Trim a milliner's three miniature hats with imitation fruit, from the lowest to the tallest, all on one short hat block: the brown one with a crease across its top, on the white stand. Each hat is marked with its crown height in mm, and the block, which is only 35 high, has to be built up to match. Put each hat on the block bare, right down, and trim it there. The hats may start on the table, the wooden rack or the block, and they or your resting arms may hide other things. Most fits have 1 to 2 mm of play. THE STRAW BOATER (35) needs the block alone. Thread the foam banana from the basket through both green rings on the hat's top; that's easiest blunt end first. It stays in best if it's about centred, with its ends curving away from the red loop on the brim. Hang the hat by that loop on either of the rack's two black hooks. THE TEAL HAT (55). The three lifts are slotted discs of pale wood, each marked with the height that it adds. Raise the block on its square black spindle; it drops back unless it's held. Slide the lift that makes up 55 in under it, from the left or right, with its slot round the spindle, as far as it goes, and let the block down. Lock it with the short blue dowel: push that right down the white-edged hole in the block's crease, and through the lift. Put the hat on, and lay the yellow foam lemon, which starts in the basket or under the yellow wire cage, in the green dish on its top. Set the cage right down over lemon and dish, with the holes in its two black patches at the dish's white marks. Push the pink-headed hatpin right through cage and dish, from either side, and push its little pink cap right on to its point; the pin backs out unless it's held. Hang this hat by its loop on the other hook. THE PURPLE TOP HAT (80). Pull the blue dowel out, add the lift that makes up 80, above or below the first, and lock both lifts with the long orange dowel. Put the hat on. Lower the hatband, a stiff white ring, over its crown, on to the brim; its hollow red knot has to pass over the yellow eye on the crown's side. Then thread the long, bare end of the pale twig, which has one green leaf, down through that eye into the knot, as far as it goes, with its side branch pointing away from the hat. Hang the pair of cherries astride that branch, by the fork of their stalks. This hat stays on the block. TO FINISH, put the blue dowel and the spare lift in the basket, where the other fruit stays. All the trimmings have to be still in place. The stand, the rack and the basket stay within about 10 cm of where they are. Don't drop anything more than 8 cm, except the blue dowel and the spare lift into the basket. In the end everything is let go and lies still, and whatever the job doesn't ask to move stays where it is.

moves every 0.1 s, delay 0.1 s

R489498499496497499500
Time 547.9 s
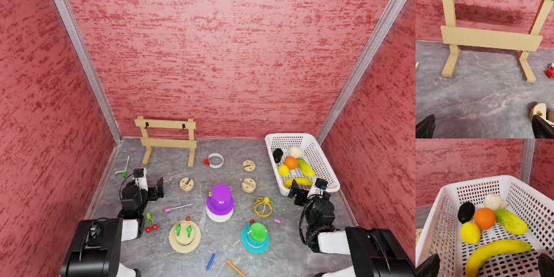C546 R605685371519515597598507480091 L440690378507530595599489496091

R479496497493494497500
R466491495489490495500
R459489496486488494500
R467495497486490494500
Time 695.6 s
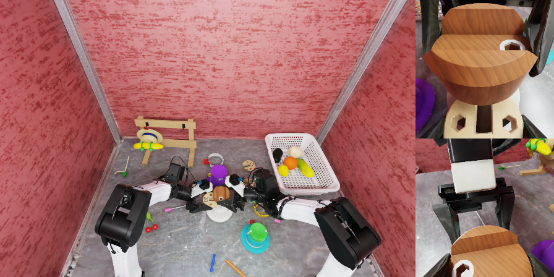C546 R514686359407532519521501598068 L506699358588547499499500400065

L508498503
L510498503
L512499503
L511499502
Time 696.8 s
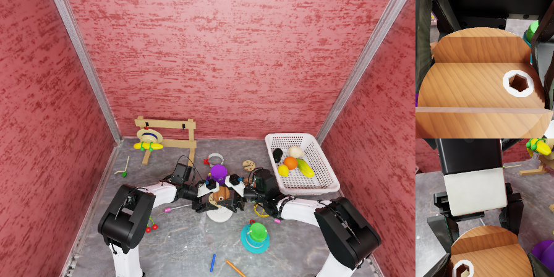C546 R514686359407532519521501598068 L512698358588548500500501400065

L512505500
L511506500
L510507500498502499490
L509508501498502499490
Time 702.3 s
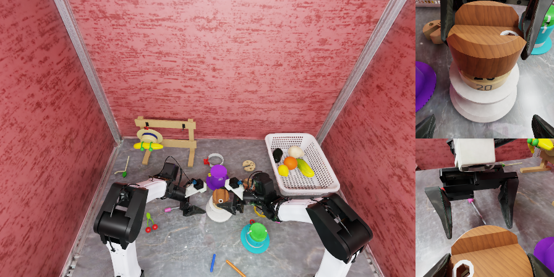C546 R514691359407530520521501598068 L499701358586551499501496400090

R500512501 L503482500503504495500
R501511501 L504484500503503496500
R501511502 L504485500502503496500
R501512501 L504484500503502496500
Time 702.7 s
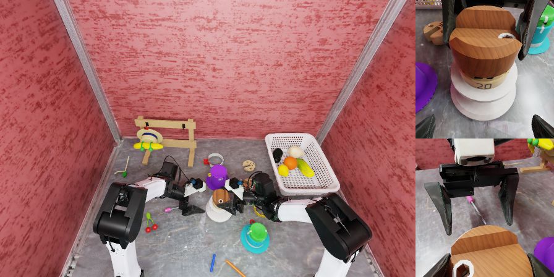C546 R514692359407530520521501598068 L499700358586550498500497400090

R500511501 L503486500503502496500
R500512501 L502490500502501497500
R500511501 L502495500
R500512501
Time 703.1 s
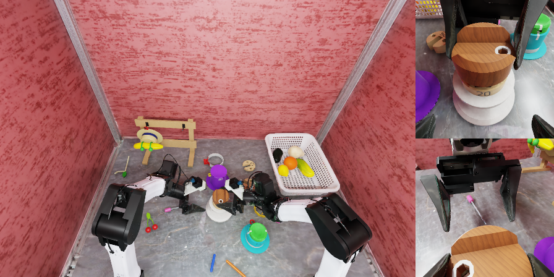C546 R514692359407530520521501598068 L499697358588547498498499400090

R500511501
R500511501
R501512502499501499520
R501512502499501499520
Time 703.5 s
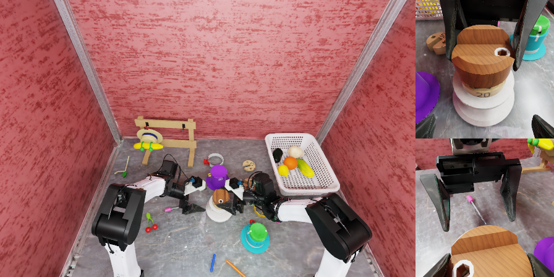C546 R514691359407530520521499598071 L499696358588547498498499400090

R501514499497500498514
R501521493491498497500
R502521491490498496500
R502519492490498496500
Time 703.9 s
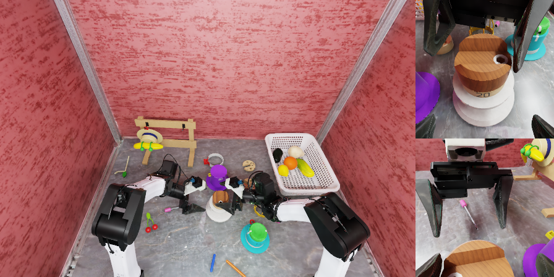C546 R514690361407526524523493597087 L499696358588547498498499400090

R502519492491499496500
R503518493491499496500
R504517493492500496500
R503506495496500498500
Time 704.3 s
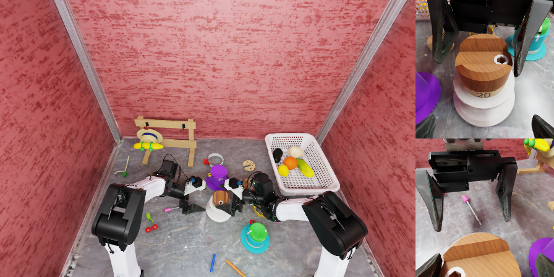C546 R514694360407531521522499598087 L499696358588547498498499400090

R500496498
R499492500503500502500
R499491501503500502500
R499490501503500502500
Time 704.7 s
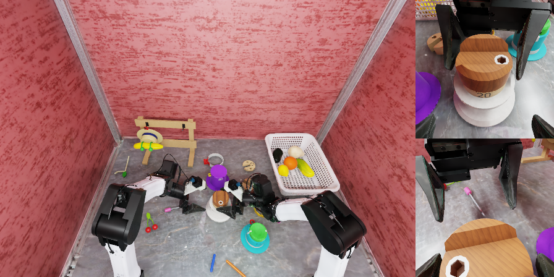C546 R515697359408534520522503597087 L499696358588547498498499400090

R499490502504500502500
R499490502503500502500
R499492501503500502500
R499496501
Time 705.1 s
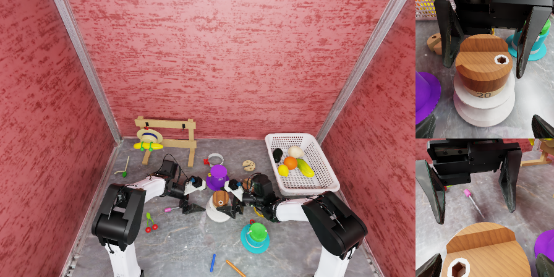C546 R514695359408532521522501598087 L499696358588547498498499400090

R500499500
hold
hold
hold
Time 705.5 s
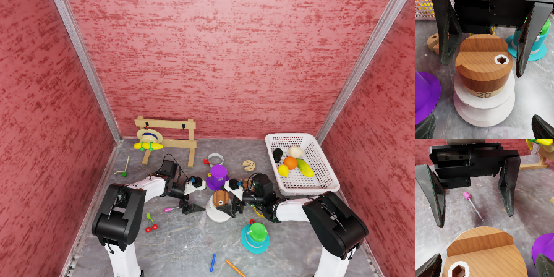C546 R514694360407531521522500598087 L499696358588547498498499400090

R510492497 L499499496498497504460
R520484495 L499497492495494507460
R530476493 L499494486492489511460
R536474493 L500496479488486514477
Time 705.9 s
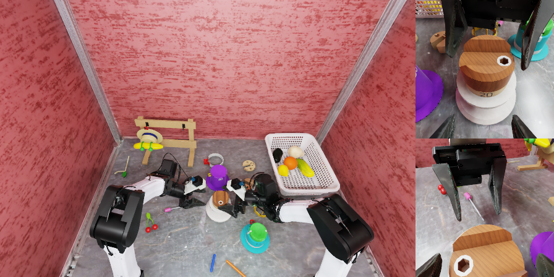C546 R517691359407530522523499597087 L499695358587549501502499400047

R527486491497498499500 L499502481488488512486
R529500490495496498500 L497505482487485513500
R534510491494496497500 L494508481485483515500
R530512493494497498500 L495508481486486513500
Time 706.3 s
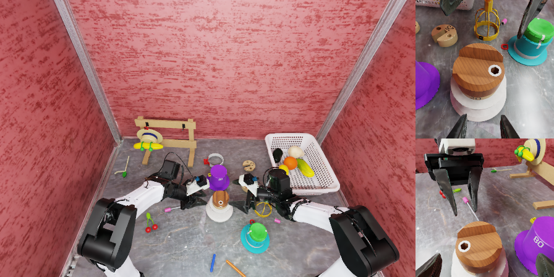C546 R527683359407529524524497597087 L500691354581558507513493401029

R532510493496497499500 L495505483488487513500
R533508492497495499500 L494508484487486513500
R540508493497495500500 L494508481487486514500
R543506495498496500500 L494504478486484516500
